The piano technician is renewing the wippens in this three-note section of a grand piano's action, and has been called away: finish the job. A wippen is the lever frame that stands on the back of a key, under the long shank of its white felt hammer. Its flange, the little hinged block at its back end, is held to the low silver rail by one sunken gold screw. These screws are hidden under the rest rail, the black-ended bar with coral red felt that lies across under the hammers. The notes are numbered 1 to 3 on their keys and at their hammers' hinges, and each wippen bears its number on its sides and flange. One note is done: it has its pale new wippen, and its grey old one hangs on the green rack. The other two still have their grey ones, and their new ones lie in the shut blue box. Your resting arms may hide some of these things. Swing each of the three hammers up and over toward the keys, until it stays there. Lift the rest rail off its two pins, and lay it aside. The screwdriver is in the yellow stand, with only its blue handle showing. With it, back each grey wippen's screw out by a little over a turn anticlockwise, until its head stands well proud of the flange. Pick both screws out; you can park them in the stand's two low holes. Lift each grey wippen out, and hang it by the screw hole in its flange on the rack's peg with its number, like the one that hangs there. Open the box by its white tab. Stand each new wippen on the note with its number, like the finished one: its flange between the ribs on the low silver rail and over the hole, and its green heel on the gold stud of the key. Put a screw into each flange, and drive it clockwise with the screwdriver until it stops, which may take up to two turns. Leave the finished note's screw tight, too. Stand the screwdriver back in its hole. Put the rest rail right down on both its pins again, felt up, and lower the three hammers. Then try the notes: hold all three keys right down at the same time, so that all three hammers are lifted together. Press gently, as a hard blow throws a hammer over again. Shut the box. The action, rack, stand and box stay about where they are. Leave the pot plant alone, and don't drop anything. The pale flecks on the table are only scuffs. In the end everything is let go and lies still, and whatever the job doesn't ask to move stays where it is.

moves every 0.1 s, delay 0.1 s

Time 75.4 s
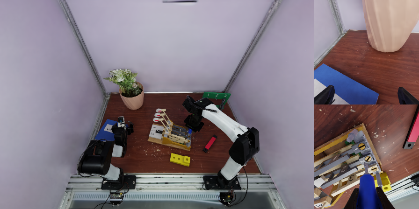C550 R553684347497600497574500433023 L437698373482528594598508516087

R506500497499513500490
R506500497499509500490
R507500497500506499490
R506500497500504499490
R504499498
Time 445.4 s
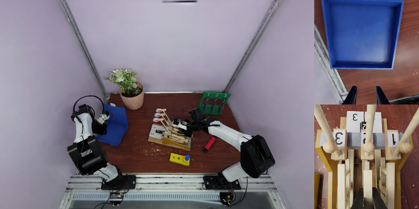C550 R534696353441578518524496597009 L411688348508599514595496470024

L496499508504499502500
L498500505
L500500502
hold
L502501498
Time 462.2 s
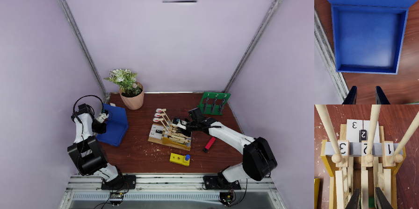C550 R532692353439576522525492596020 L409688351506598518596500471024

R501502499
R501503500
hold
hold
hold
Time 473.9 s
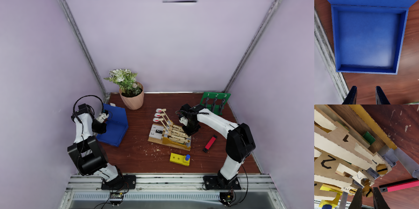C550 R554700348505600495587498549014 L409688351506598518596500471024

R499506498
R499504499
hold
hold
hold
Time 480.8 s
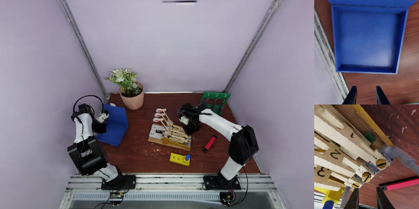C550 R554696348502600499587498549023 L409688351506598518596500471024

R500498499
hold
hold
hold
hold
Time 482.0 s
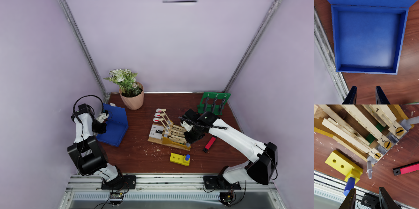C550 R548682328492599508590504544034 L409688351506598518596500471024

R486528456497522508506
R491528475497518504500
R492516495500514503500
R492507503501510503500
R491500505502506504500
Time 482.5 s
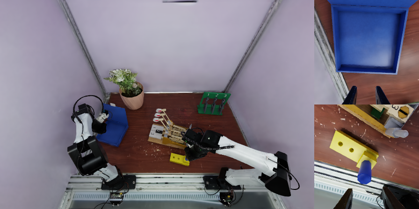C550 R547691310489599505596510527042 L409688351506598518596500471024

R492499505503504503500
R494499504502503502500
R494500504502502502500
R496500503
R497500503
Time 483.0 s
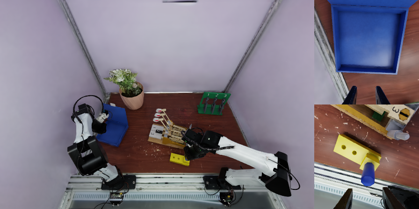C550 R546691311486599507596512524042 L409688351506598518596500471024

R499500502
hold
hold
hold
hold
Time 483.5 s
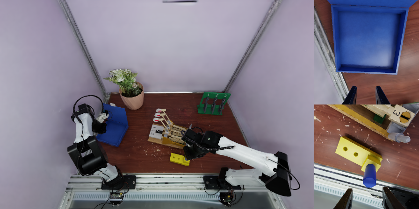C550 R545690311485599508596513523042 L409688351506598518596500471024

R500505500499499497500
R500509501498498495500
R500514501496497493500
R501515502496497493500
R501517501495497492500
R501518501494497491500
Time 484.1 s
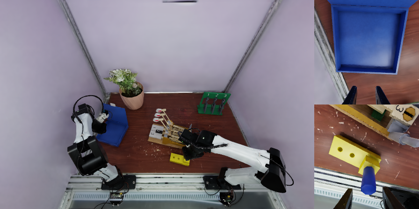C550 R545695311492600504597507524042 L409688351506598518596500471024

R501518501494498491500
R501515501495498493500
R500507502497499496491
R500502502499499499491
R500499502499499499482
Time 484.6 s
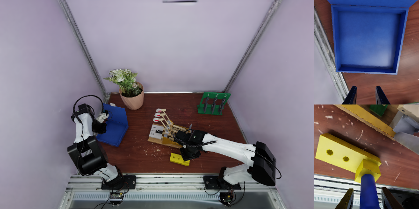C550 R545701311501600498597499525036 L409688351506598518596500471024

R500498502499499500482
R501498501499499500482
R501498501499499500485
R500498500499498500491
R500498500499499500491
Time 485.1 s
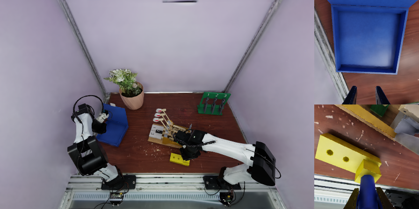C550 R545701311501600498597499526023 L409688351506598518596500471024

R500499500499500500491
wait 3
R501497499501500501490
R502495498502500502490
R504491497503500504490
R506487496504500506490
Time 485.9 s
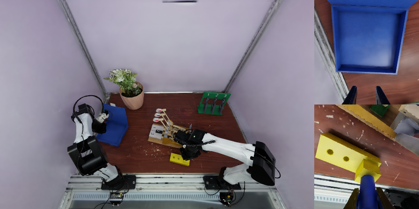C550 R545700311501600498597500526023 L409688351506598518596500471024

R507485495505500508490
R508487494505500507490
R509490494505500507490
R509491494505500506490
R509492494505500507490
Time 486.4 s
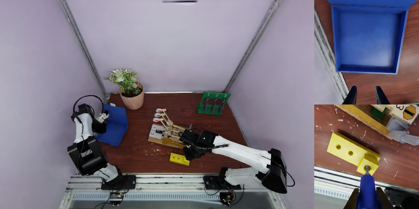C550 R546694310490599505596508526023 L409688351506598518596500471024

R508491495505500507490
R508491495505500507490
R508491495505500507490
R507492495505500507490
R506492496505500507490
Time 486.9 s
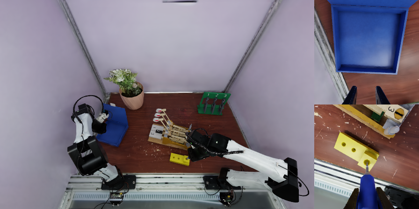C550 R549688309481597511595516527023 L409688351506598518596500471024

R504496497503500505490
R502500498502500503490
R501504499
R501505499
R501505499
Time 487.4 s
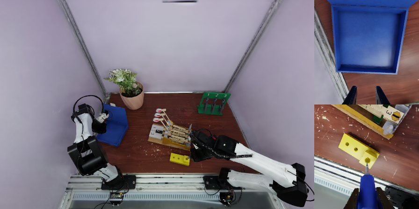C550 R550685308476596514594520528023 L409688351506598518596500471024

R501504499
R500503500
R498500501
R497499502
R497499501
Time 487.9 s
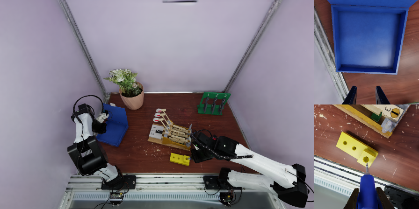C550 R551687308476596514594519528023 L409688351506598518596500471024

R498500501
hold
hold
hold
hold
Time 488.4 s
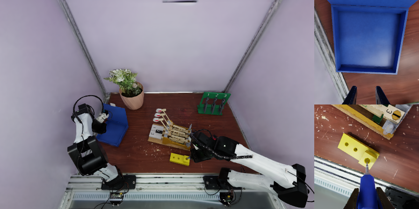C550 R550687308475596515594520528023 L409688351506598518596500471024

R505482507496503493490
R510465515492505487490
R506452532491508486490
R502452542491508487490
R505470550489507488490
R506482555489507489490
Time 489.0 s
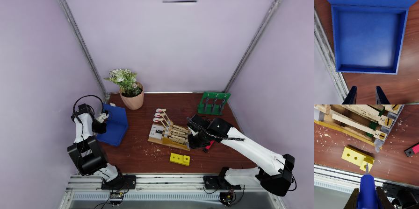C550 R548672322486598512598512516023 L409688351506598518596500471024

R509503555489506490490
R510516552490505492490
R511525539492503494490
R511528530493502495490
R507518515495500497490
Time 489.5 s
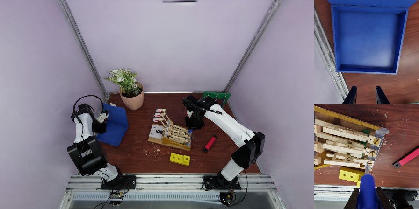C550 R551675346496600503600504503023 L409688351506598518596500471024

R504511506496499498490
R502506500497499499490
R502505498497499499490
R503506497497499499490
R504507496497499498490
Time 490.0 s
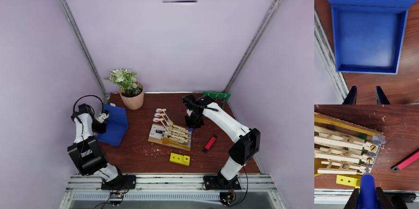C550 R552679349497600501600503503023 L409688351506598518596500471024

R503506496497500498490
R502503497497500499490
R502502497
R502502497
R502502497
R502502497
R502502497
R502502497
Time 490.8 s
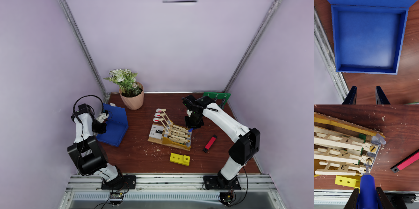C550 R552680349498600500600502503023 L409688351506598518596500471024

R501501498
hold
hold
hold
R500498501
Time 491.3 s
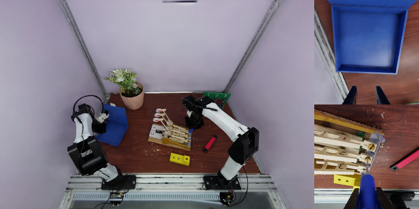C550 R553681348499600498600501503023 L409688351506598518596500471024

R500498501
R499498501
R499498501
R499498501
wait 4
R500502501
R500503502499499499490
R500505503
R501507503498498499490
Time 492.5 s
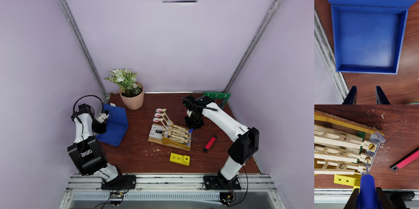C550 R553680348499600498600501503023 L409688351506598518596500471024

R501508503
R500508503498499499490
R499509502498500498490
R499510502497500498490
R499507502
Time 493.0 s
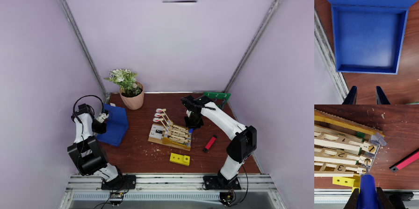C550 R553682349500600496600500504023 L409688351506598518596500471024

R499505502
R500502501
hold
hold
R500502500
R500502500
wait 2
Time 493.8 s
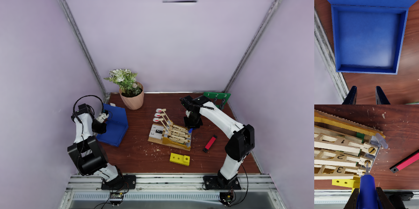C550 R553684350501600494600499504023 L409688351506598518596500471024

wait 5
R501498499501500501490
R501496498
R501496497
R501496496
R501497495
R501497494501499500490
R501498494
R502500495
R502501495500500500490
R501501496
R500501497500500500490
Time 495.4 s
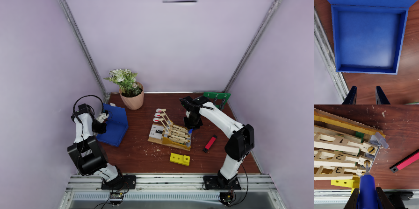C550 R553684349502600493600499504023 L410688351506598518596500471024

R500503498
R500503498
R500502498
R500502498
R500502498
R500502498
R500502498
R500502498
R500502498
R500501498
R500501498
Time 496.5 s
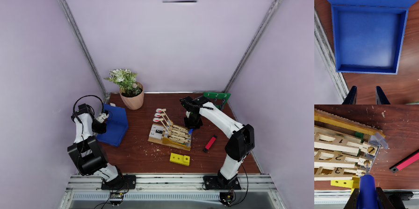C550 R553685349502600494600499504023 L410688351506598518596500471024

R500501498
R500501498
hold
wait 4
R501501500501524500490
R502501501503548501490
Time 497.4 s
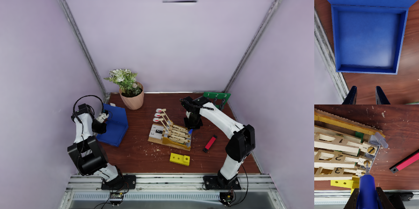C550 R553685349502600495600499503023 L410688351506598518596500471024

R503501500502568501490
R504501500501579501490
R506498502501585500490
R507498502501588499490
R506498502500565499490
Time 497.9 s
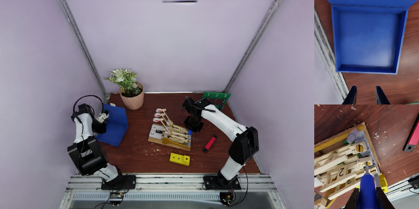C550 R553686347497600496574499433023 L410688351506598518596500471024

R506498502500542499490
R507488500503520501490
R508478498507508503490
R508479499506505503490
R508479499505505502490
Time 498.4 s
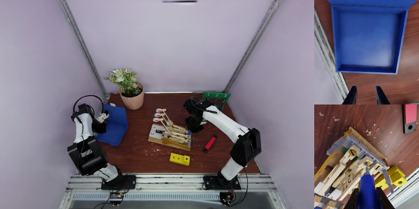C550 R553686347496600499546501411023 L410688351506598518596500471024

R506479498504482501490
R504479496503460500490
R503480497503440498490
R502483499503429498490
R499486503503423498490
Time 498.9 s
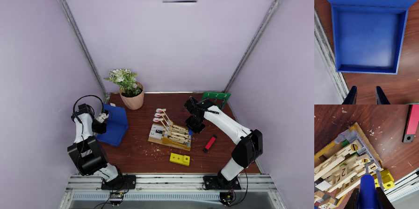C550 R554683345496600498573502432023 L410688351506598518596500471024

R497489505503420497490
R496492507503418497490
R497493508504417497490
R499494508504417497490
R500493509505418498490
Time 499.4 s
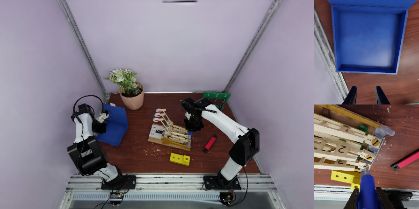C550 R552682345500600496598501519023 L410688351506598518596500471024

R501494509505418498490
R501495509505418499490
R501496509505418499490
R500496508504418500490
R501496506504417500490
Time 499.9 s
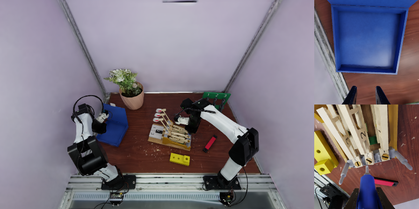C550 R552683345504600498540500592023 L410688351506598518596500471024

R501494505504417500490
R501493504504439501490
R500489505505461502490
R500489506505480502490
R500489506504490502490
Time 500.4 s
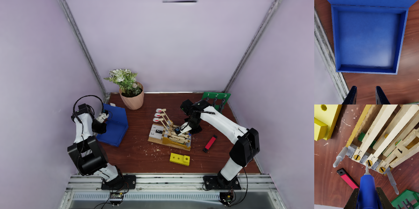C550 R553684345504600500466501594023 L410688351506598518596500471024

R500490505504494502490
R500490504504497502490
R500490504504498502490
R500491504503500501490
R500494504
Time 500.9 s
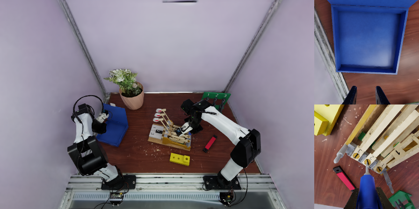C550 R553683346503600502459499591023 L410688351506598518596500471024

R500497503
hold
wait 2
R501502500499496499490
R502503499499492499490
R503504499498488499490
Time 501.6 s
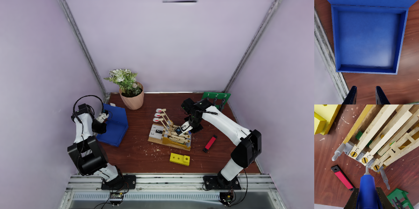C550 R552682347502600505458497591023 L410688351506598518596500471024

R503505499498485498490
R503506498498483498490
R503507498497483498490
R503508498497487498490
R503509498497492498490
